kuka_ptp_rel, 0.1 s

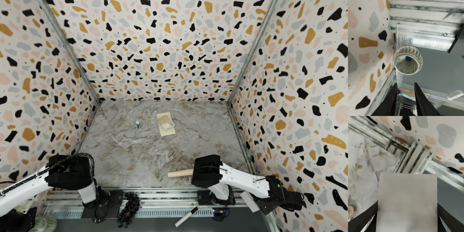R joints -105 54 42 -65 -11 -42, -11 -476 114, 13 -26 -96, -88 -47 0, 85. L joints 117 74 64 -68 0 110, -114 525 157, -9 18 -98, 13 -97 -19, 32. Camera -132 -58 884, 63 -2 -77, -1 -100 2

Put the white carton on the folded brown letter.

R: PTP_REL {A1 5.36, A2 -0.17, A3 0.34, A4 -0.88, A5 1.31, A6 3.26}
R: GRIP(82.7)
L: GRIP(31.2)
